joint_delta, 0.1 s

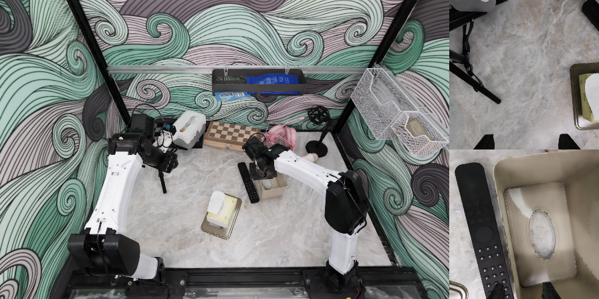R joints 37 112 92 -54 17 32, 378 -86 119, 39 -8 -92, 2 -100 10, 32. L joints -1 83 91 -71 12 21, 328 266 271, 44 -21 -87, -41 -91 0, 52. Camera -137 75 878, 65 -1 -76, -1 -100 0

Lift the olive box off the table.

R470496534502432396499 L500500500500500500499
